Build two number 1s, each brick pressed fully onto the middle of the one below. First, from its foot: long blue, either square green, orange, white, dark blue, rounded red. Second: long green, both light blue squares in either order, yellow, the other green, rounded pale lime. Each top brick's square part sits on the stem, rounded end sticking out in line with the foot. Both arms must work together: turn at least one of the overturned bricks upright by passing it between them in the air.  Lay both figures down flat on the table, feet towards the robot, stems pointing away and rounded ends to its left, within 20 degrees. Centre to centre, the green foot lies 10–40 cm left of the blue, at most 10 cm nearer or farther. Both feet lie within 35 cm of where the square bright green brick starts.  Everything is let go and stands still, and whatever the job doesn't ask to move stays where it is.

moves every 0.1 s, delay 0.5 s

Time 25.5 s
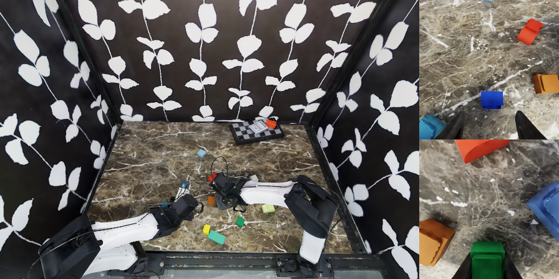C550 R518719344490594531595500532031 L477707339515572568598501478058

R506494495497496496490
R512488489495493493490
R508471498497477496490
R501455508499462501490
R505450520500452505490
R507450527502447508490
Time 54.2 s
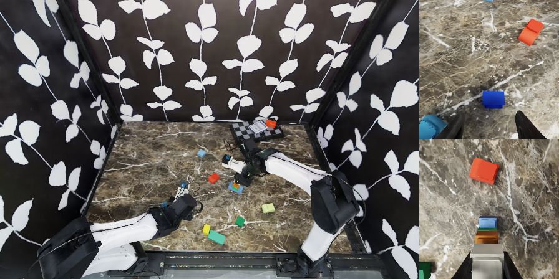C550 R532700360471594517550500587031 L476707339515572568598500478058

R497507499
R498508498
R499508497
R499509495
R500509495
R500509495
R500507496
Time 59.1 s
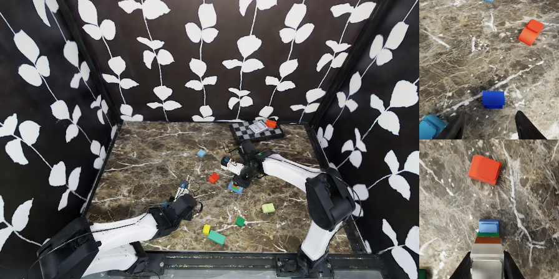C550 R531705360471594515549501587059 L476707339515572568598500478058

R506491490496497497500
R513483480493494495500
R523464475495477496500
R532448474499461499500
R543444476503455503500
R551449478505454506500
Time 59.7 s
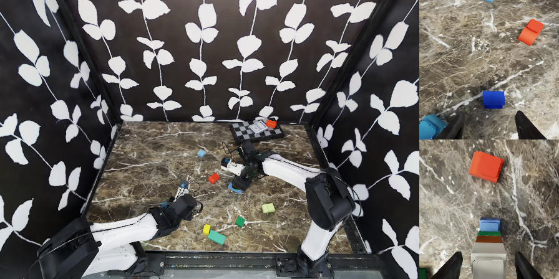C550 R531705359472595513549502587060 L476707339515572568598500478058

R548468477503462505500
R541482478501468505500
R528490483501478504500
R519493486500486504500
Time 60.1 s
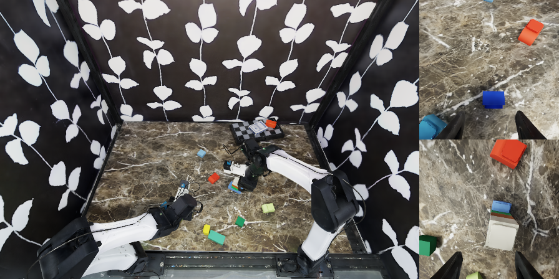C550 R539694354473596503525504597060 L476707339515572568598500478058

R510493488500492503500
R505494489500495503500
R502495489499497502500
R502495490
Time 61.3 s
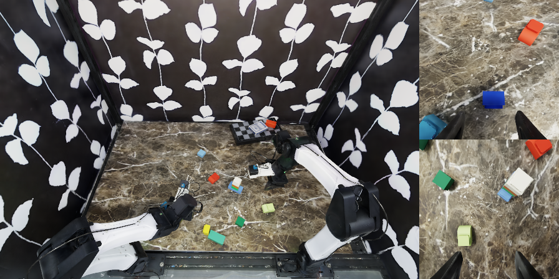C550 R556686349467594495488501599060 L476707339515572568598500478058

hold
L507502505502500498500
L514503511504501496500
L514512514503501496500
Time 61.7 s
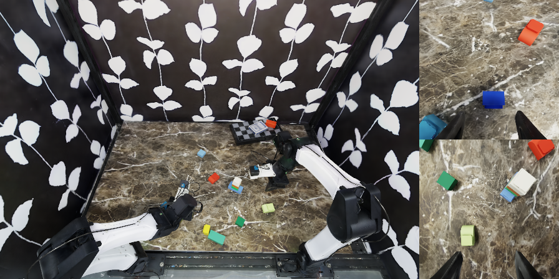C550 R557686348467594495488502599060 L476707339515572568598500478058

L512518514503501497500
L507521511501501499500
L501523507500501500500
L497521503499501501500
L495519500498501502500
L497513498
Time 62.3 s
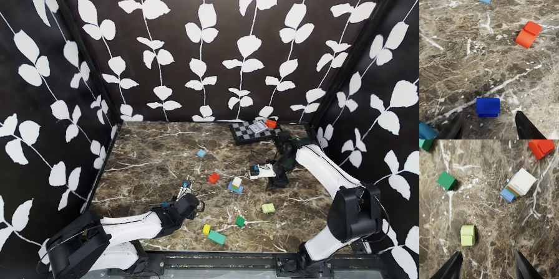C550 R557686348467594495488502599060 L480711342516571569598499479058

L497510497
L497508496
L497508496
L496509495498502502500
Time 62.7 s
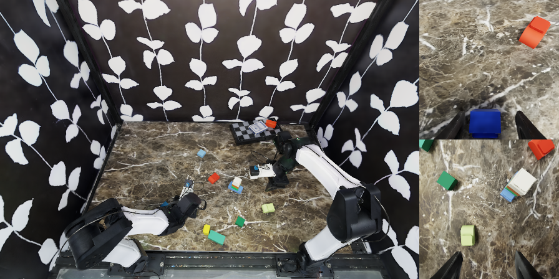C550 R557686348467594495488502599060 L480715344515571569598500479058

L496509495498502502500
L496508495498501502460
L497506497498501501460
L499502499499500500461
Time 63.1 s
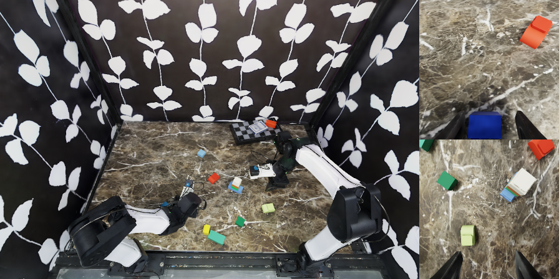C550 R557686348467594495488502599060 L480716344515570569598500479058

L499501499500500500471
L499501499500500501471
L499501499500500501471
L499501499
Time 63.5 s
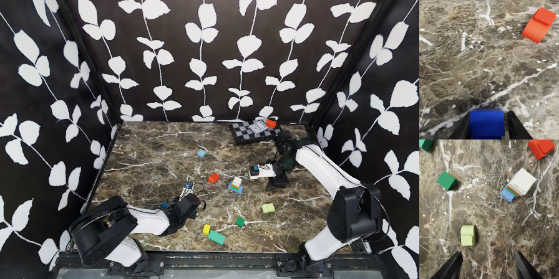C550 R557686348467594495488502599060 L480717343515572568598501478031

L499501499
L499501499
L499501499
L499501499
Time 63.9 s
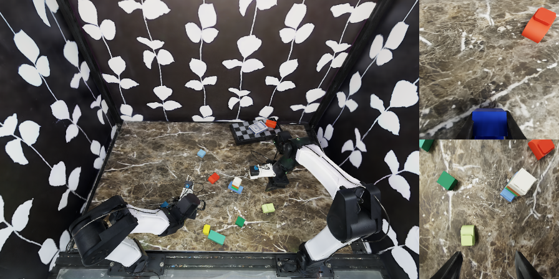C550 R557686348467594495488502599060 L480717344515572568598500478031

L498501500
L498501500
L498501500
L499501499
L498501499
L498501500
L498501500
L498501499
hold
hold
L499501499
L499501500
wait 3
L492501489492500503490
L485502478485500507490
L506485481475495494490
L530471487466490480490
L551460499460482470490
L559457504456476466490
L557467501451473470490
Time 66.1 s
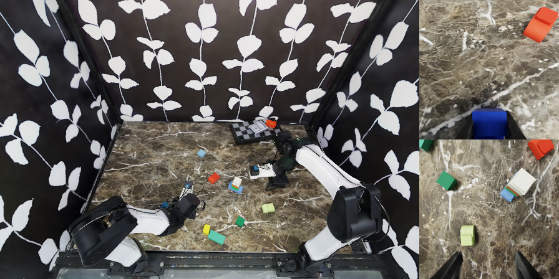C550 R557686348467594495488501599060 L478717342512574566598503479031

L554473497447472473490
L553473496446470476490
L553470498446468477490
L552468499446467480490
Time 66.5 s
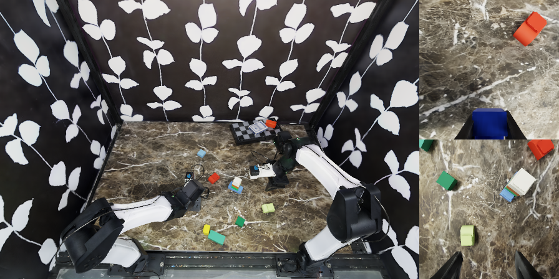C550 R557686348467594495488501599060 L489706345521587544598479495031

L552468499445467483490
L551469501445467485490
L550470502445468487490
L546479510456474487490
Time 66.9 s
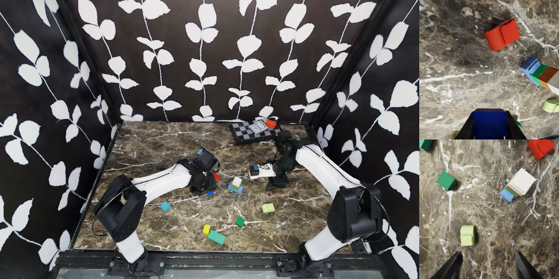C550 R557686348467594495488501599060 L505700350534594508587466536031

L543486519468481487490
L527498509478487491490
L513506498483492495490
L504501492488495496490
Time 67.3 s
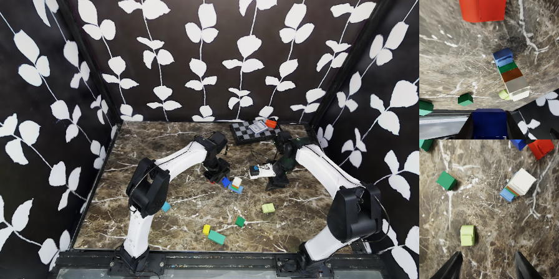C550 R557686348467594495488501599060 L522695356548585479565481574031

L504496496492497496490
L505493499495498495490
L506491501496498495490
L506491501496498495490
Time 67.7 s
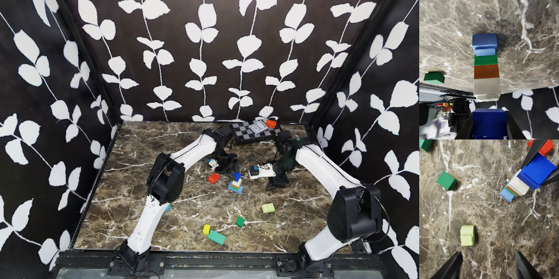C550 R557686348467594495488501599060 L531697360556576468552497585031

L506492501496498495490
L505492501497498495490
L504493502498499496490
L503494502
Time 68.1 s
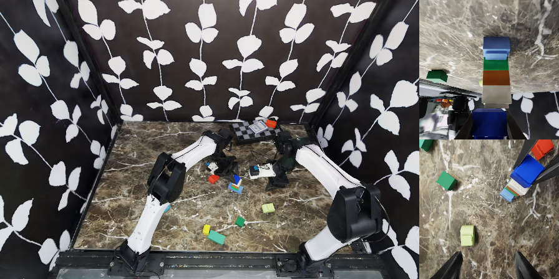C550 R557686348467594495488501599060 L530699358556575466551501586031

L502496502
hold
hold
hold
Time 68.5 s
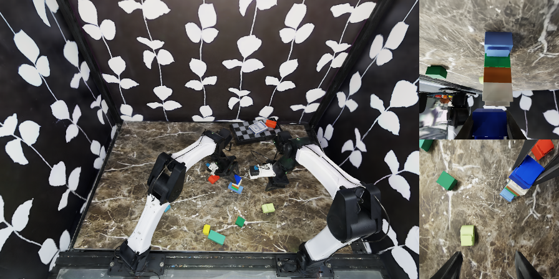C550 R557686348467594495488501599060 L531697358559572464549503587031

L502503502
L503505503501501500490
L504506504
L503505502
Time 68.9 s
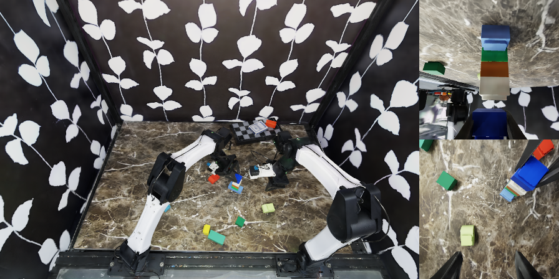C550 R557686348467594495488501599060 L532697359560571464549502587031

L501503500
hold
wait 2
L500502498
L500504498
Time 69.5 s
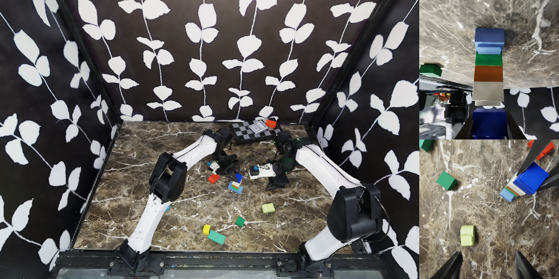C550 R557686348467594495488501599060 L533698360560571464549502587031

L500507498
L500509497499501502490
L499510496
L499510496
L495514496498501504490
L493518495498501506490
L491521494498501508490
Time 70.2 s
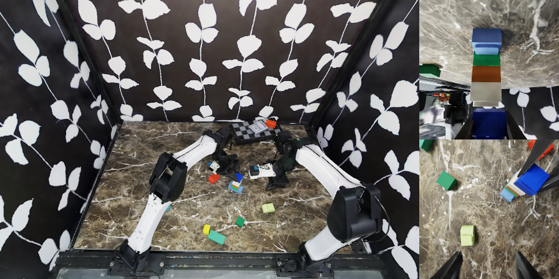C550 R557686348467594495488501599060 L533699360561571465549501587031

L491521494498501508490
L489524494497501509490
L488527494497501510490
L487529493497500511490
L486531493497501512490
L484534492497501514490
L484535492496501514490
L484534492496501514490
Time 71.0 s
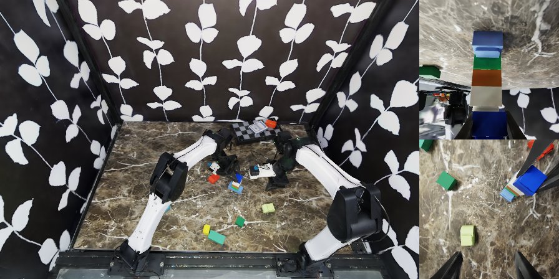C550 R557686348467594495488501599060 L533699360561571464549502587031

L484534492497501514490
L484534492497501514490
L484534492497501514490
L484534492497500514490
L484534492497500514490
L484534492497501513490
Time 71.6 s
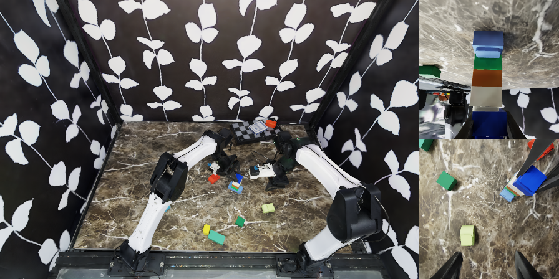C550 R557686348467594495488501599060 L533699360561571464549503587031

L483534493497501513490
L482535490500506512490
L481535488503511510490
L480535486494500516490
L479536486484487523490
L479536486492497518490
L479536487503510511490
L479536487497503515490
L479536488488490522490
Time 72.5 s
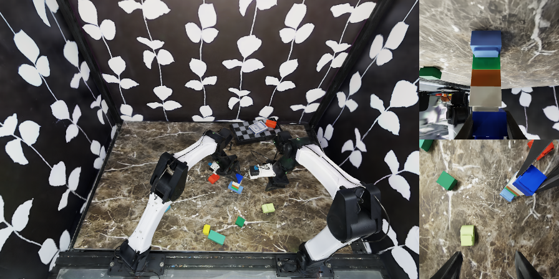C550 R557686348467594495488501599060 L533699360561570463552499585031

L477541489490493522490
L474546489496501520490
L476545490499504517490
L477543489499504517490
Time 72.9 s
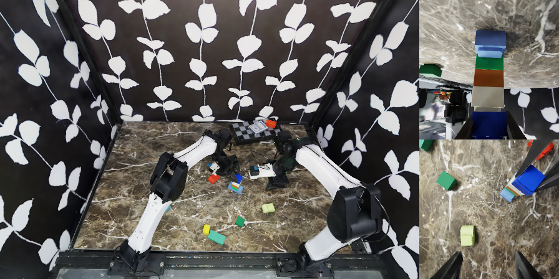C550 R557686348467594495488501599060 L533699360561570462550503586031

L477543489498503518490
L477542489498502518490
L476542490498502518490
L476542490498502518490
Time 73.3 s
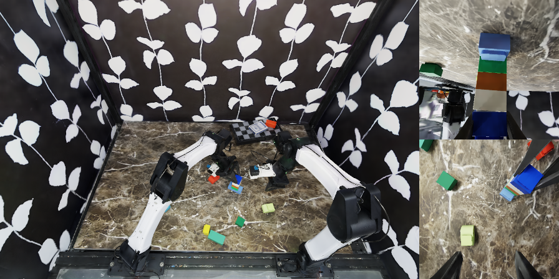C550 R557686348467594495488501599060 L532700359560570462548506588031

L476542490497501518490
L476542490497501518490
L482532492498501514490
L489521495499501509490
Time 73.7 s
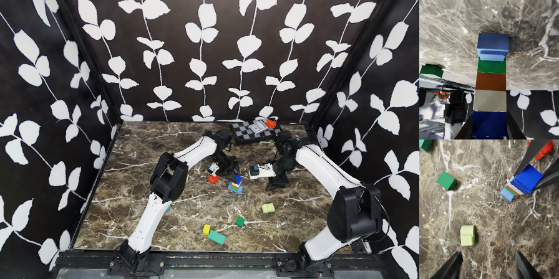C550 R557686348467594495488501599060 L532700359560570462548506587031

L495510497499500505490
L501500499500500500490
L500500499500500501531
L500501499501500501531
L500501499500500501526
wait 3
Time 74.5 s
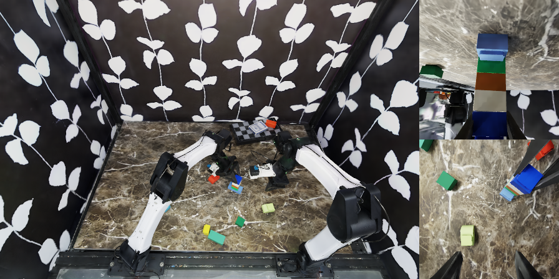C550 R557686348467594495488501599060 L532700359560570462549505587034

hold
L489495497498502503500
L479489496496504504500
L465481505501504501500
L453478516506503498500
R493494493498500499500 L437481501505502498500
R488489486496500499500 L429478482505503499500
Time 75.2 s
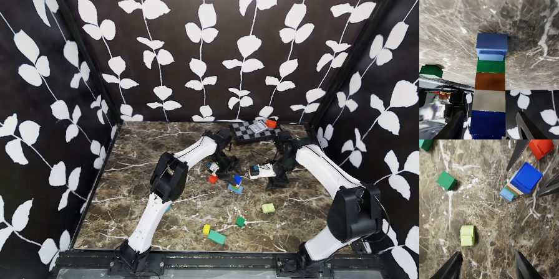C550 R557686348467594495488501599060 L532700359560570462549506587060

R467479486497493499500 L428475458504504499500
R448470489499486499500 L432474451505505499500
R432473502502478500500 L437478445504504499500
R427485510501475500500 L439483443503503500500
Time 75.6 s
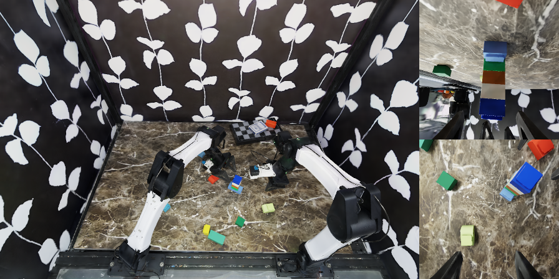C550 R557686348467594495488501599060 L521697363560570462549506587060

R432507520499475499500 L449488446502502500500
R438520527499474499500 L458489450501502501500
R450533531499475499500 L473492462
R459540533498476499500 L481495470501502501500
